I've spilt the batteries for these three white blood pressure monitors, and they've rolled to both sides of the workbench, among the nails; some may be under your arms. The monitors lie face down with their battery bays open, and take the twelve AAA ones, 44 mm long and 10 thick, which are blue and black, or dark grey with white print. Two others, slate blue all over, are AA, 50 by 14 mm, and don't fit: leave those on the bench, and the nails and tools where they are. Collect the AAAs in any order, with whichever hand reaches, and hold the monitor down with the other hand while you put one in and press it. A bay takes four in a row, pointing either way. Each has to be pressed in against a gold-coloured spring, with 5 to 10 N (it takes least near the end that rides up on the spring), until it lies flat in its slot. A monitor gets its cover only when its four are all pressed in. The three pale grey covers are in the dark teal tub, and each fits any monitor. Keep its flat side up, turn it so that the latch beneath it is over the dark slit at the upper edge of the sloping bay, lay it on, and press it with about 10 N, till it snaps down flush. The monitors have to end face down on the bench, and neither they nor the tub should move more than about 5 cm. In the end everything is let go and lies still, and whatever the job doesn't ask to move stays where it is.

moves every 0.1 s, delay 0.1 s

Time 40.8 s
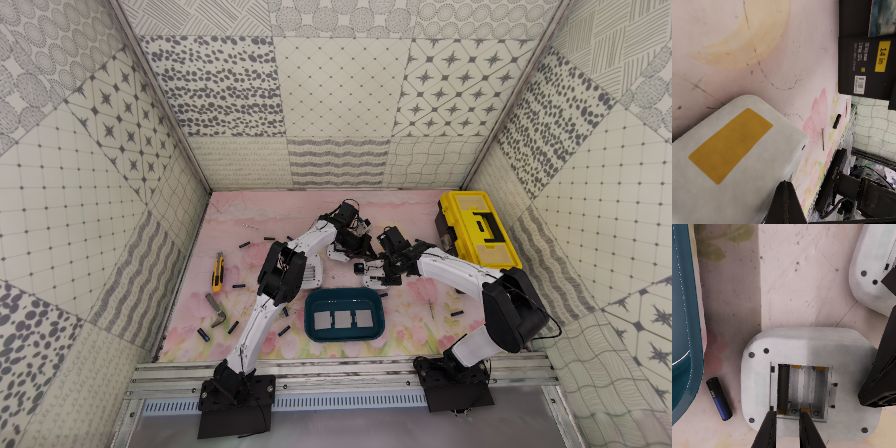C552 R542706355475594521494477597016 L540708373580557481554418478000

R502518456474475506500 L495510501498498504500
R498520468482482505500 L495510501498498504500
R499518479489490503500 L495510501498498504500
R501517486492494502500 L495510501498498504500
R503517487493496501500 L495510501498498504500
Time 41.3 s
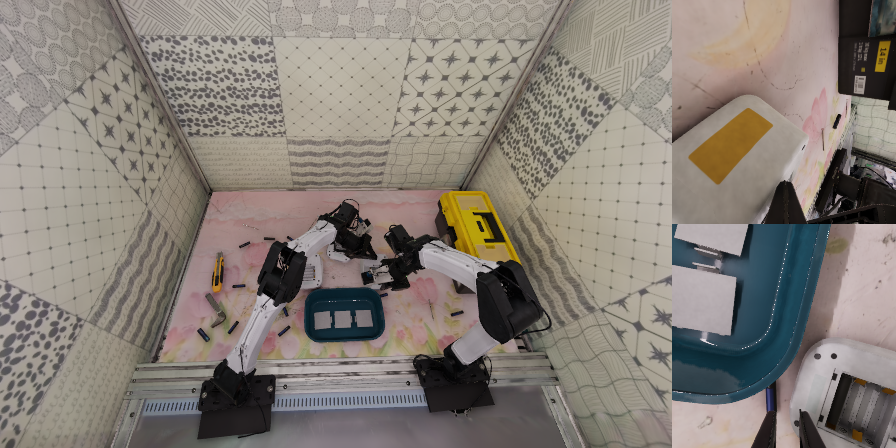C552 R543709347467594496474495596016 L540708373580557481554418478000

R503516488493497500500 L495510501498498504500
R503513489494498500500 L495510501498498504500
R503512490494498500500 L495510501498498504500
R503512490494498500500 L495510501498498504500
R503512490494498500500 L495510501498498504500
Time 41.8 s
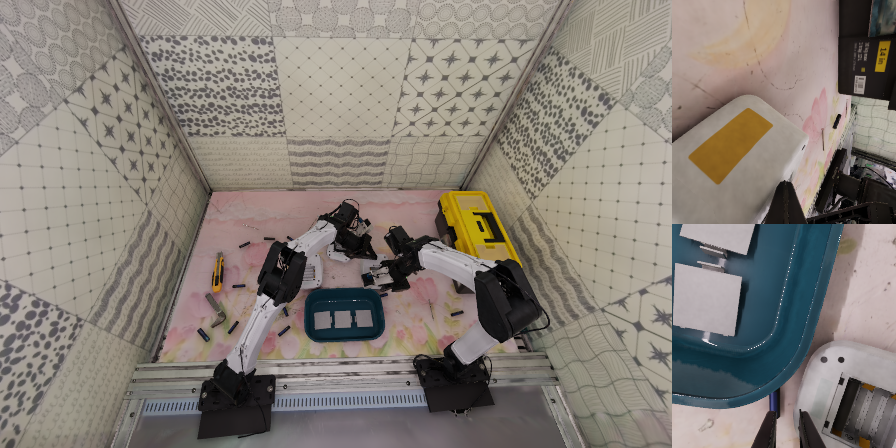C552 R543710346467594494472496596016 L540708373580557481554418478000

R503510491495499500500 L495510501498498504500
R502506494497499500500 L495510501498498504500
R500502498 L495510501498498504500
L495510501498498504500
L495510501498498504500
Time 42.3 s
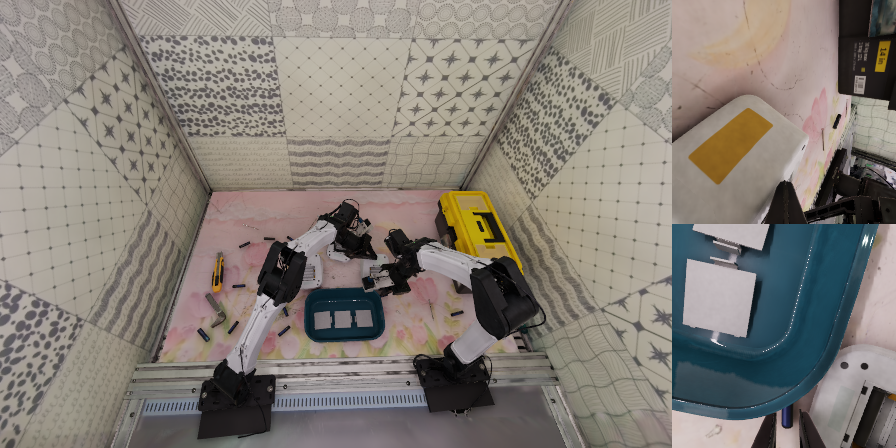C552 R543713343467594489471501596016 L540708373580557481554418478000

L495511501498498504500
L495510501498498504500
L495510501498498504500
R499503502 L495510501498498504500
R499506504501501500500 L495510501498498504500
R499508504 L495510501498498504500
R499509503 L495510501498498504500
R500510502 L495510501498498504500
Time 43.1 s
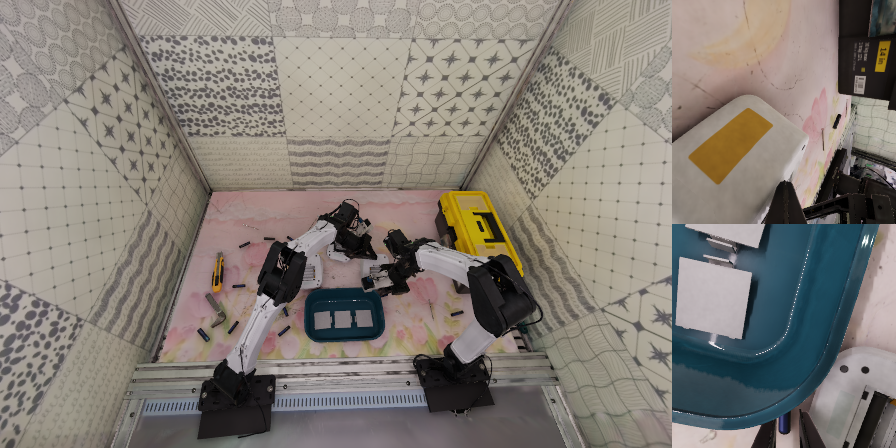C552 R543714344467594489470500596016 L540708373580557481554418478000

R500511502 L495510501498498504500
R500508502 L495510501498498504500
R501508500 L495510501498498504500
R501508499500500500500 L495510501498498504500
R502508498 L495510501498498504500
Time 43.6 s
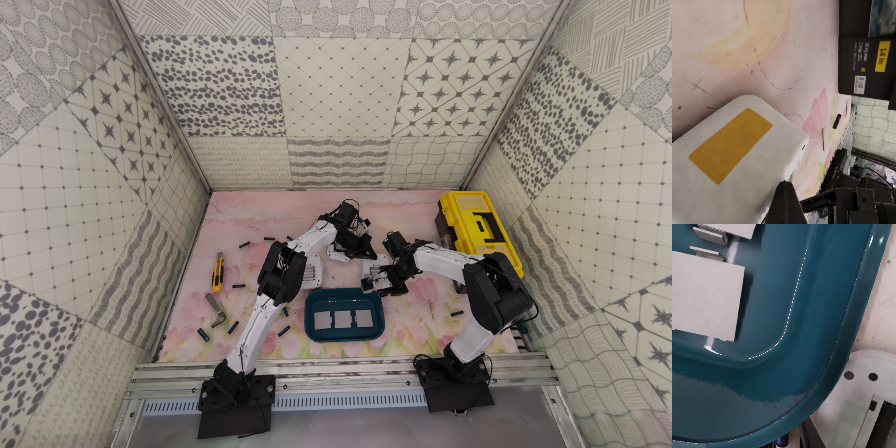C552 R543718344467594490471500596016 L540708373580557481554418478000

R501505499 L495510501498498504500
R501503500 L495510501498498504500
L495510501498498504500
L495511501498498504500
L495510501498498504500
